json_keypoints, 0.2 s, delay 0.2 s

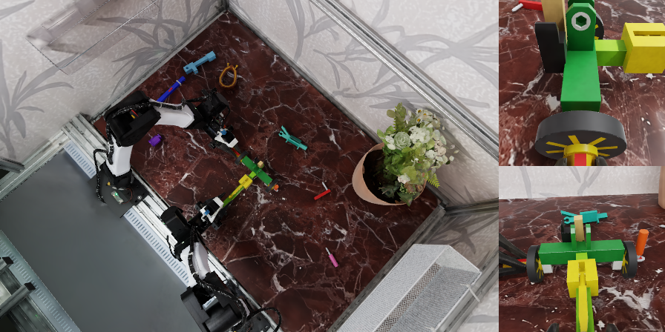R 210 -12 100, 97 1 -23, 0 -100 -5, 28. L 352 91 36, 3 -92 -38, -100 -4 1, 17. Camera 179 -152 1166, 15 15 -98, 71 -70 0
{"right": {"points": [93.1, -13.4, 127.1, 210.0, 11.7, 101.0, 210.0, -35.9, 98.7]}, "left": {"points": [348.4, 202.1, 80.9, 334.2, 90.4, 35.7, 370.7, 91.9, 35.3]}}

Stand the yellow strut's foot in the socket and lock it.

{"right": {"points": [90.7, -14.3, 129.9, 207.7, 11.1, 104.9, 207.8, -36.8, 102.7]}, "left": {"points": [348.5, 202.1, 80.9, 342.6, 90.7, 35.6, 362.6, 91.5, 35.4]}}
